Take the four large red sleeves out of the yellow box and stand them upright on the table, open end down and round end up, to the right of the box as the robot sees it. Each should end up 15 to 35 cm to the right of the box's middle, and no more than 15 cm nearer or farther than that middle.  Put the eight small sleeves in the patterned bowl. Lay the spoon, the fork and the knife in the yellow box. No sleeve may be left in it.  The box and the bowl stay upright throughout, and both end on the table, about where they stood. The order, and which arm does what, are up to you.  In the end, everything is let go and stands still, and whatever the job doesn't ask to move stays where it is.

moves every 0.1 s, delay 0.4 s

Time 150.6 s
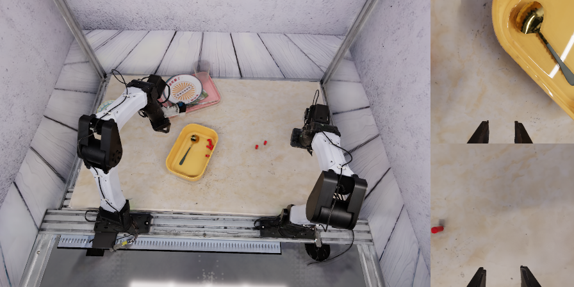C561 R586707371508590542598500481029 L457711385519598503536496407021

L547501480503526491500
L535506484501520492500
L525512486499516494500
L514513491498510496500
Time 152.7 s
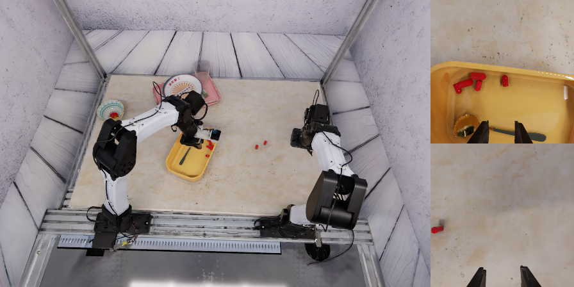C561 R586707371508590542598500481029 L490714367533594493476502403021

L507518512506498500500
L502516512505497500500
L499516508504497501500
L498517507503497501500
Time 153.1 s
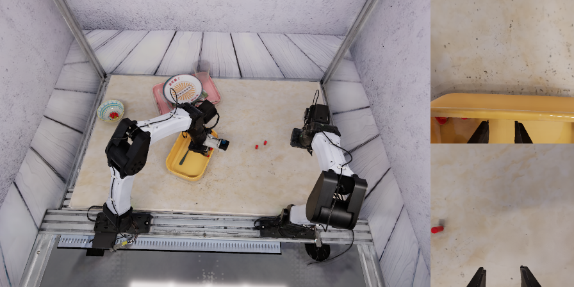C561 R586707371508590542598500481029 L496722364526596491469499405021

L498517506502497502500
L498516506502497501500
L497515505502497502500
L496515503502497502500
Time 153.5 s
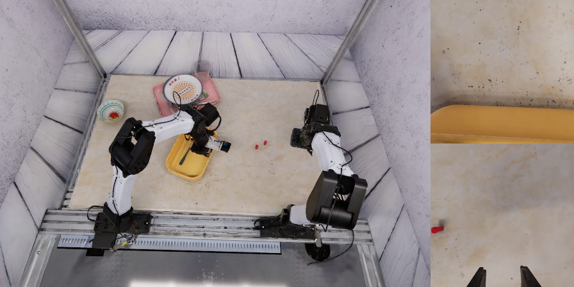C561 R586707371508590542598500481029 L498727365527596492468502405021

L496511503502497502500
L496508504502497502500
L497505505502497502500
L498504505502497501500
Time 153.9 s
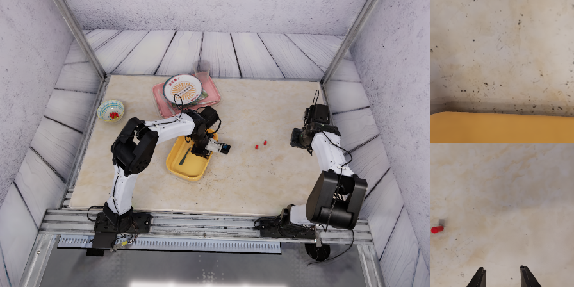C561 R586707371508590542598500481029 L498731364527596492468501405021

L498504505502497502500
L497504505502497502500
L497504504502498502500
L498503503
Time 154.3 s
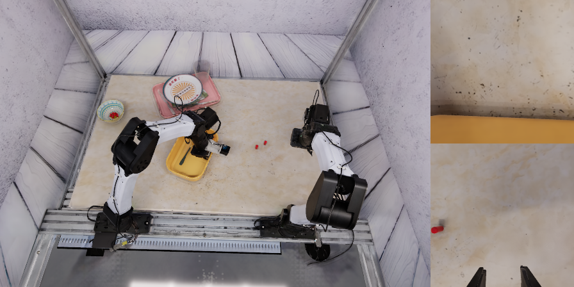C561 R586707371508590542598500481029 L497733364527596492468501405021

L498502501
L499501501
hold
hold
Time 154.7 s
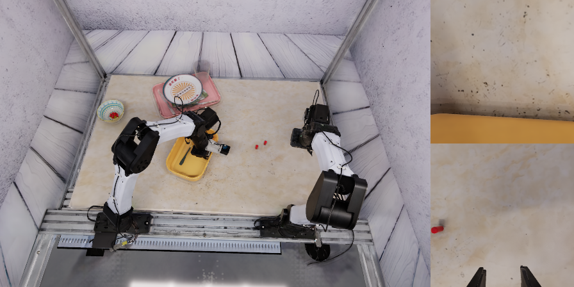C561 R586707371508590542598500481029 L497734365526596494470502405021

hold
L500499500500500499485
L500499500500500499485
L500499500499500500493
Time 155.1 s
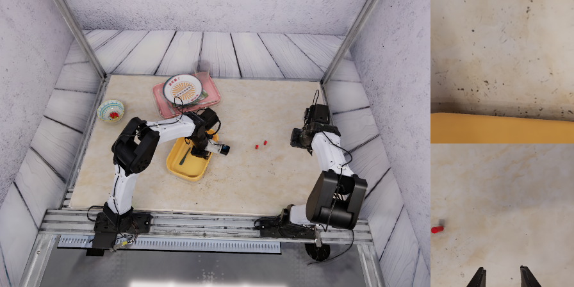C561 R586707371508590542598500481029 L497734365525597495470502405021

hold
hold
hold
hold
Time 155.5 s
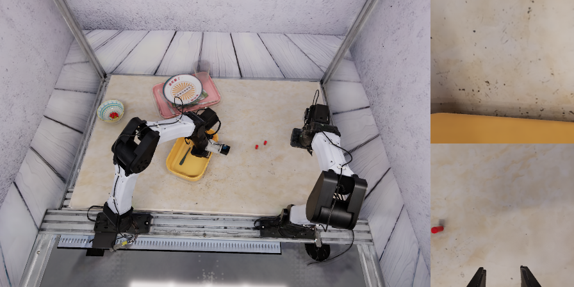C561 R586707371508590542598500481029 L497734366525597495470503405008

hold
hold
hold
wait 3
L499490499
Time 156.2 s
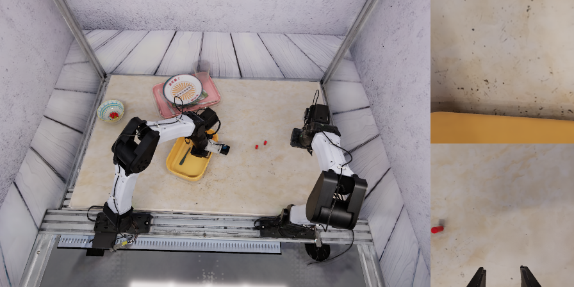C561 R586707371508590542598500481029 L497734365525597494470502404008

L496482497499500500500
L491466494497497503500
L488451493497495504500
L483436502499487504500
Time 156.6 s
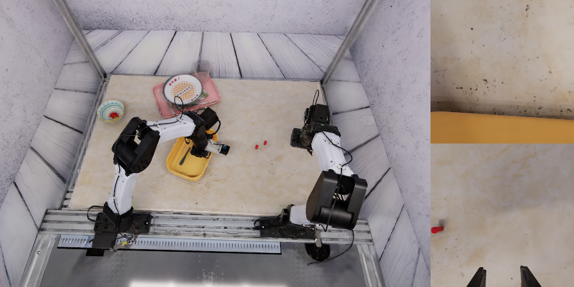C561 R586707371508590542598500481029 L496734365524597494471501404008

L477427509502480505500
L455443524505475505500
L435464534506473506500
L418484536504472508500
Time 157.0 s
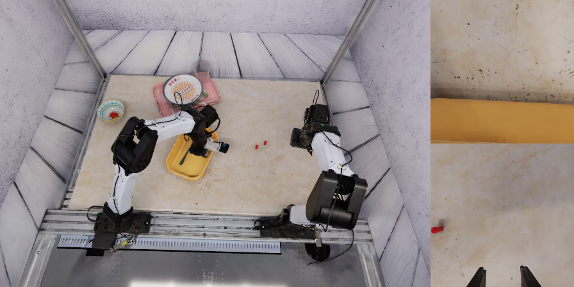C561 R586707371508590542598500481029 L494728364521597490473496404008

L412494536503472509500
L414495532503473508500
L417492532504473508500
L418490532505473507500
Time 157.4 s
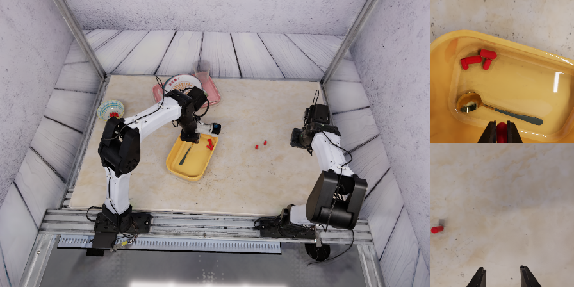C561 R586707371508590542598500481029 L483713375520598498497498400008

L419490533505473507500
L420490536505473507500
L420493538505472507500
L421499535503472506500
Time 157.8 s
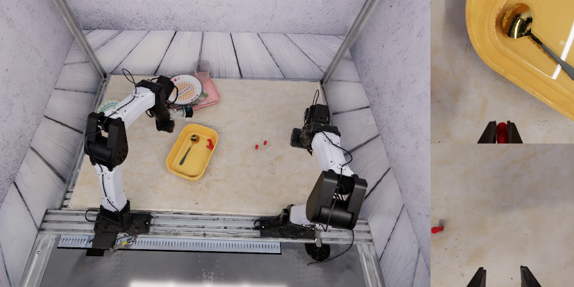C561 R586707371508590542598500481029 L455714388513599502528499404008

L420501532502472506500
L423499531502473505500
L426498531502474505500
L434497528503476504500
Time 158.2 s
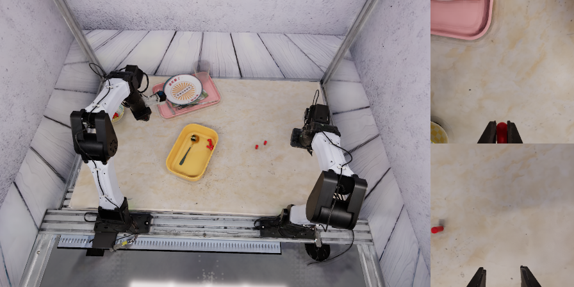C561 R586707371508590542598500481029 L432711400508599510553504415008

L442498526504478504500
L450504526506479504500
L454510530509479504500
L470521522508484504500
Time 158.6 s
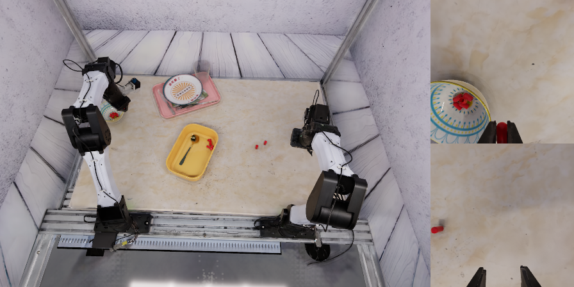C561 R586707371508590542598500481029 L403712415501599515577509437008

L482529517507488504500
L494530507503493503500
L498525502501497503500
L498510504503498503500
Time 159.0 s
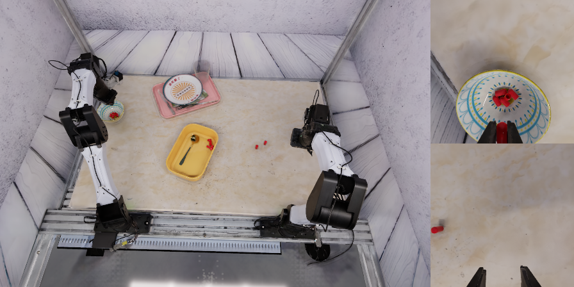C561 R586707371508590542598500481030 L387714424496598520588513455008

L497502506503499504500
L497496507504499504500
L497493508504499504500
L497493507504499504500
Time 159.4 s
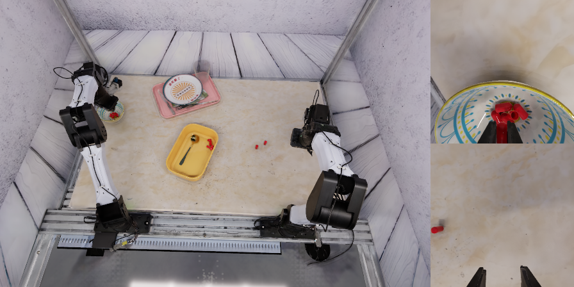C561 R586707371508590542598500481030 L385725423496598518591511461008

L497494506503499504500
L497494505503499503500
L498494502502499502500
L499495501
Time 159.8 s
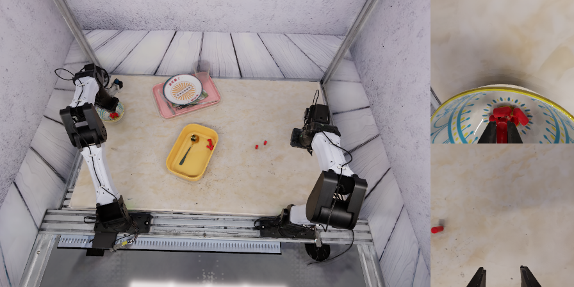C561 R586707371508590542598500481030 L385727423496598518591511461008

L500494500
L501493501
L501493501
L501493501
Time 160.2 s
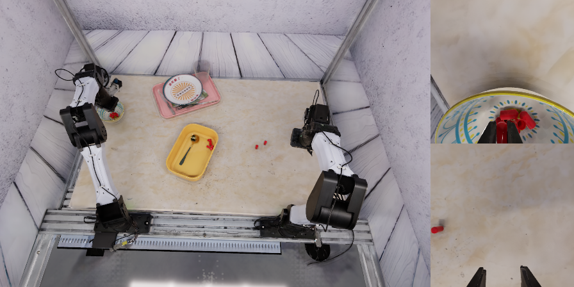C561 R586707371508590542598500481030 L383727424493598520592514462008

L501495501
L501498500
hold
hold
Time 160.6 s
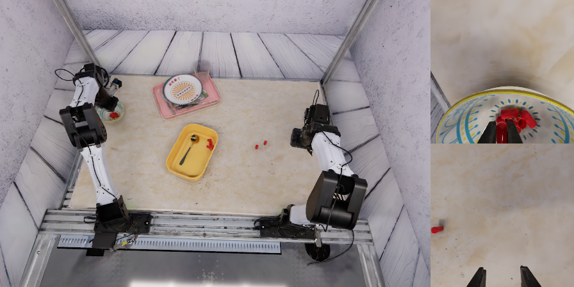C561 R586707371508590542598500481030 L383727424492598520592515463008

hold
L501500500500500500514
L501500500500500500514
L500500500500500500509
hold
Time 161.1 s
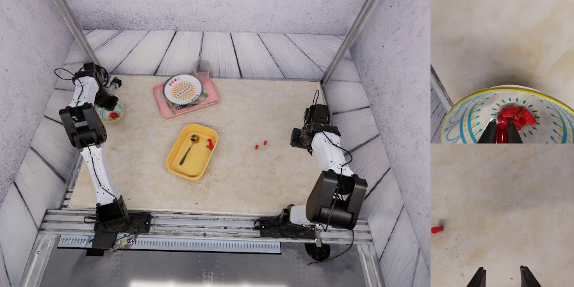C561 R586707371508590542598500481030 L383726425492598521592515463008

hold
hold
L501492496498501500500
L502484492497501499500
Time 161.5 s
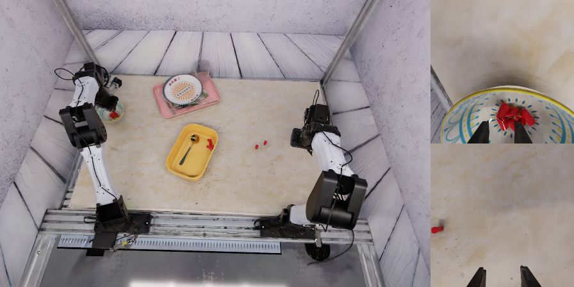C561 R586707371508590542598500481030 L383726425492598521591515463021

L503468493497506500500
L504453497498510501500
L527459495500516502500
L551477489499521503500
L576504471492524501500
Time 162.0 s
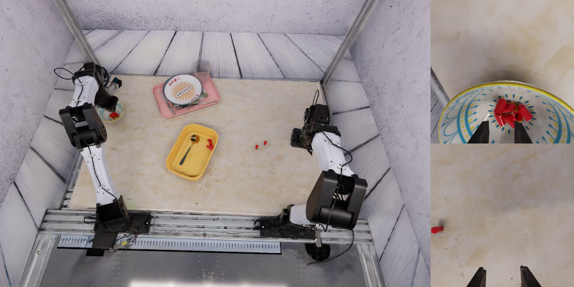C561 R586707371508590542598500481030 L384725424493598519592514462021

L584508471493526501500
L581505472495525501500
L575502472497523501500
L574501473497523500500
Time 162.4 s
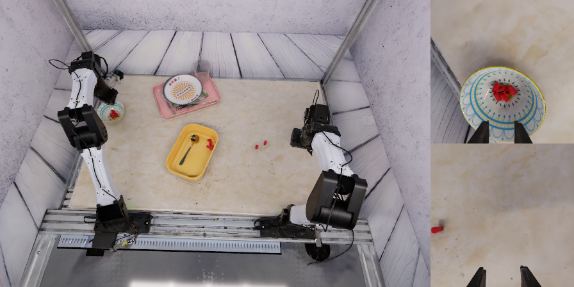C561 R586707371508590542598500481030 L393711421494598521585516451021

L574502472497522500500
L576503471496523499500
L577505469496523499500
L576505468495523499500
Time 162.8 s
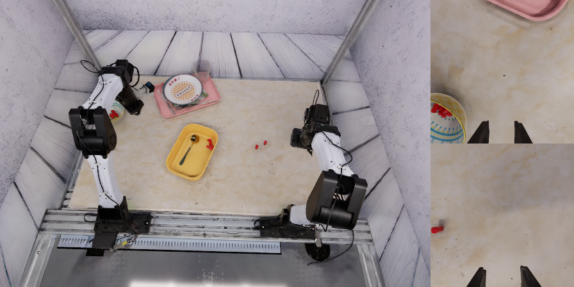C561 R586707371508590542598500481030 L422712408498599514569511428021

L576504467495523498500
L573504468495522498500
L569504468494520498500
L560503473494518498500
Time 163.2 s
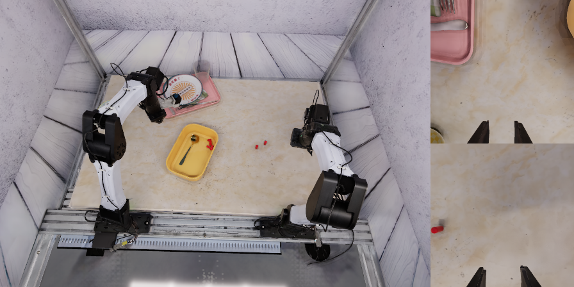C561 R586707371508590542598500481030 L445711399501599512551510415021

L554505479495516498500
L547512483494514499500
L542518484493514501500
L531523488494512502500
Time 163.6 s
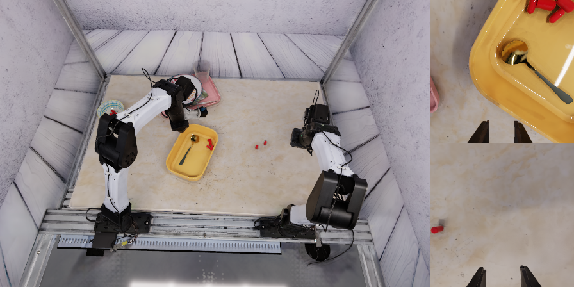C561 R586707371508590542598500481030 L473710386506599509525508404021

L522525490494510502500
L510523494494506502500
L505520497495504501500
L503517500496503501500
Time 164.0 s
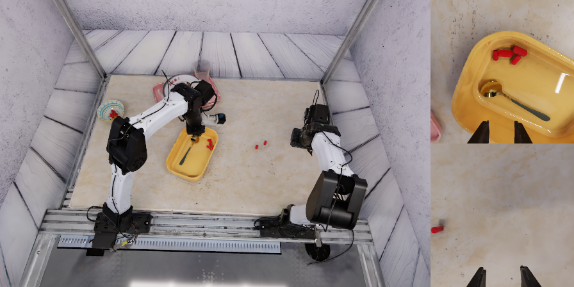C561 R586707371508590542598500481030 L489709380510599508511507401021

L502515500496502501500
L502516500496502501500
L502515500496502501500
L501514501497502501500
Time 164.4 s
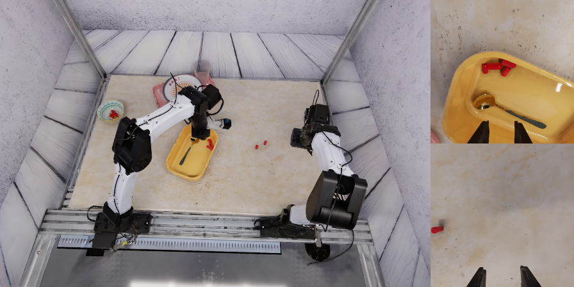C561 R586707371508590542598500481030 L493711377510599506505506400021

L501508501
L501502502
L501498502
L500498502
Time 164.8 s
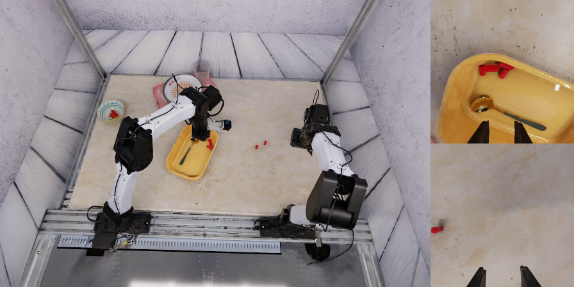C561 R586707371508590542598500481030 L493713377509600504504503400021

hold
hold
hold
hold
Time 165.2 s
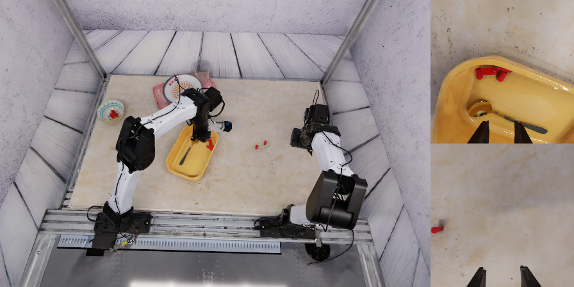C561 R586707371508590542598500481030 L493715377509600503503502400021

hold
L504508503501498500500
L509517505501497499500
L511528506501497499500
L512536505501497499500
L507538500
L504535497499498501500
L502528496
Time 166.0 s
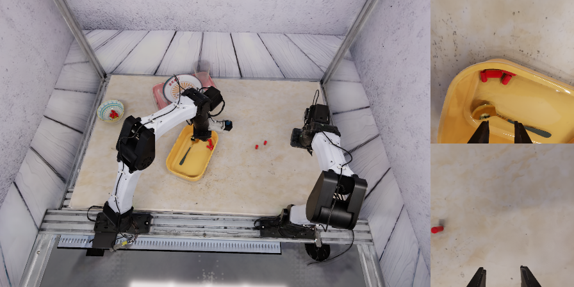C561 R586707371508590542598500481030 L495716379510599505503504400021

L502523496
L500521495
L500521495
L499521493498499502500
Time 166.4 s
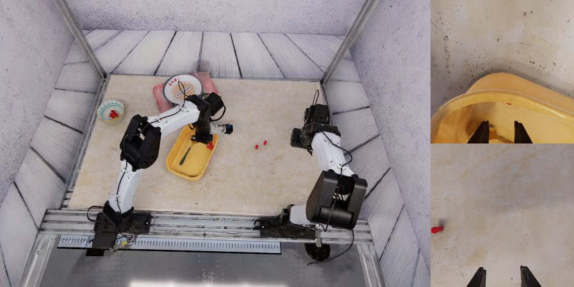C561 R586707371508590542598500481030 L496725380510599505505504400021

L497522491497499503500
L497518491497499503500
L498513492497499502500
L498510492498499502500
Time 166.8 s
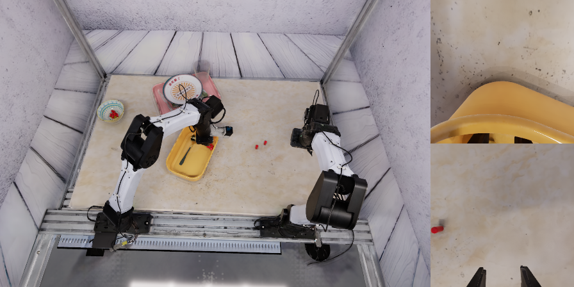C561 R586707371508590542598500481030 L496729380511599506505505400021

L498508492498499502500
L498508492498499502500
L498508492497499502500
L498507492498499502500
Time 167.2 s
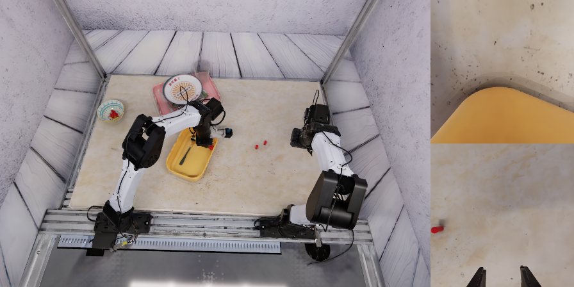C561 R586707371508590542598500481030 L496732380510599505505504400021

L498507492498500502500
L497503492497500502500
L496498492497500503500
L497495493497500502500
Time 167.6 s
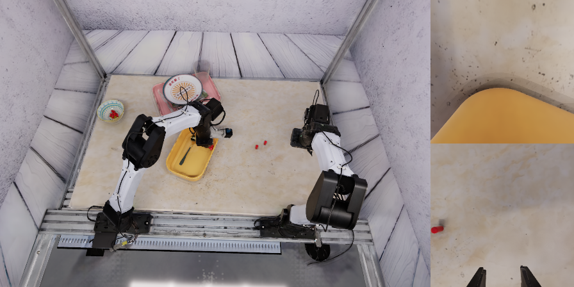C561 R586707371508590542598500481030 L496733380511599505506504400021

L497491493498500502500
L497491494498500502500
L498491495
L499491497
L500491500
L501491501
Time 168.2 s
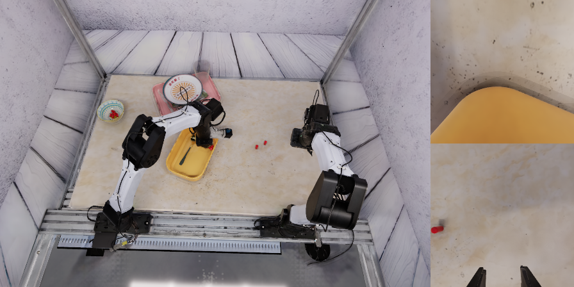C561 R586707371508590542598500481030 L495733379510599504506503400021

L501491501
L502492502
L502493502
L501494502
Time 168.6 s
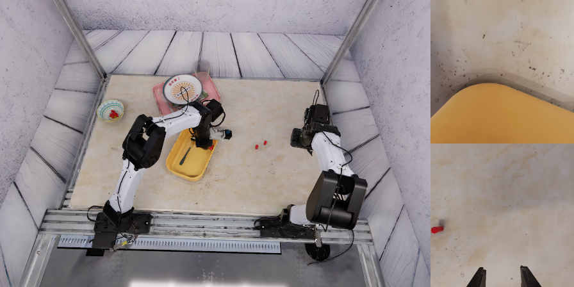C561 R586707371508590542598500481030 L495733378508600502506502400021

L501495502
L501496502
L500496502
L500496502
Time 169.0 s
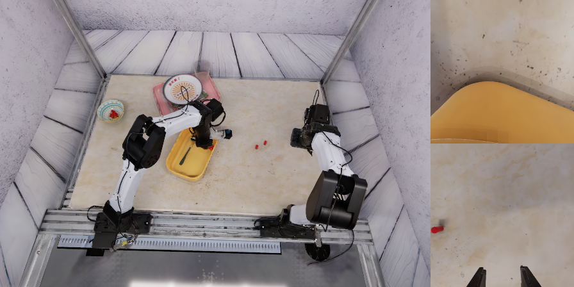C561 R586707371508590542598500481030 L495732378508600502506501400021

L500497501
L500497501
L500498501
hold
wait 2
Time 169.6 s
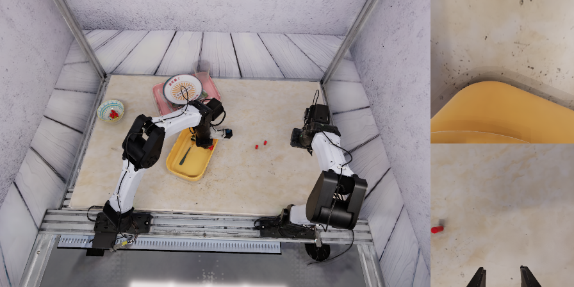C561 R586707371508590542598500481030 L495731378508600502506502400021

L500504501
L501507501
L501509501
L501511502
L500514501
L499517499
L499517498
L498516497
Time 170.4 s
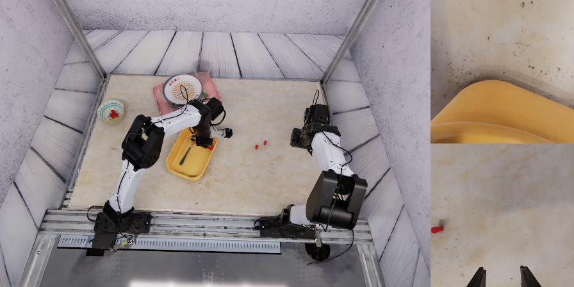C561 R586707371508590542598500481030 L495731378509600503506503400021

L498513497
L498513497
L498513497
L497513497
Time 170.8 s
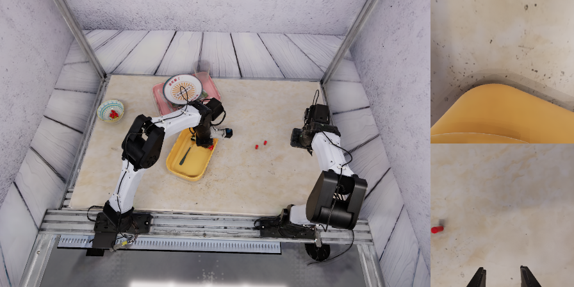C561 R586707371508590542598500481030 L496731379510599504506504400021

L497513497
L498511497
L499509498
L499507499
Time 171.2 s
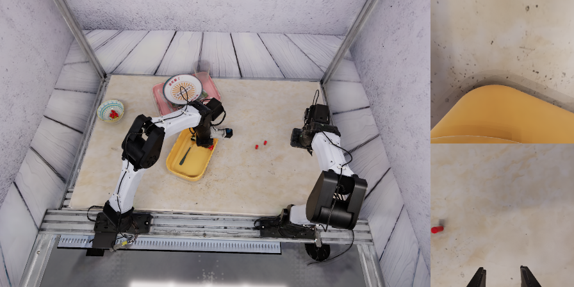C561 R586707371508590542598500481030 L496732379510599505506504400021

L499506499
L499505499
L499505499
L499504499
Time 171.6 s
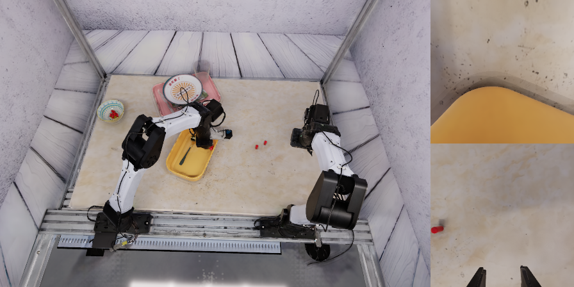C561 R586707371508590542598500481030 L495733379510599504506504400021

L500503499
hold
hold
L500499500500500500486
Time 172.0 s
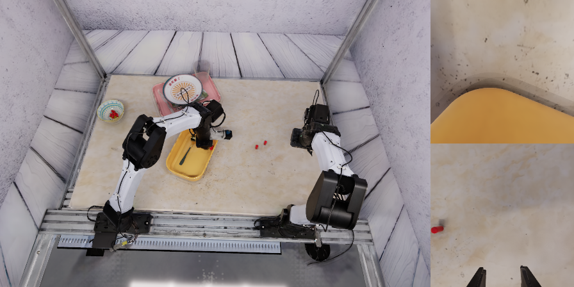C561 R586707371508590542598500481030 L495734378509600504506503400021

L500499500500500500486
L500499499499500500493
L499499498
L499499498
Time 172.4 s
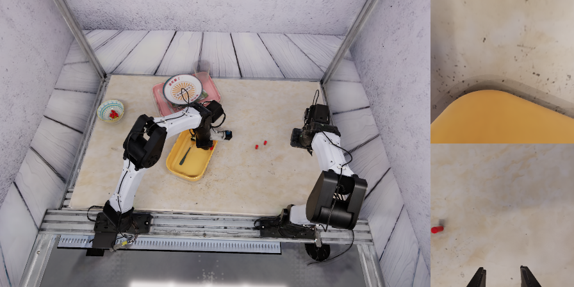C561 R586707371508590542598500481030 L495735378509600503506503400021

L499499498
L500499497
L500499497
L500499498
L499499498
L500499498
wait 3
